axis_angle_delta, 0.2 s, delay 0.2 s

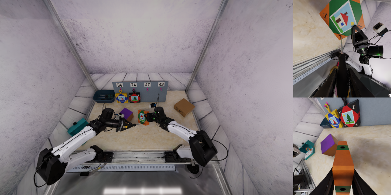R 294 -66 156, 54 64 -54, 41 -76 -50, 30. L 179 66 205, 8 -89 -45, 36 -40 84, 25. Camera -142 -67 893, 66 0 -75, 0 -100 0

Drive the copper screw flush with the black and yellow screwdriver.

right position: 0.3 0.2 0.7; rotation: 0.24 -0.85 0.47 1.1; gripper: 0.0
left position: 0.0 0.0 0.0; gripper: 0.0
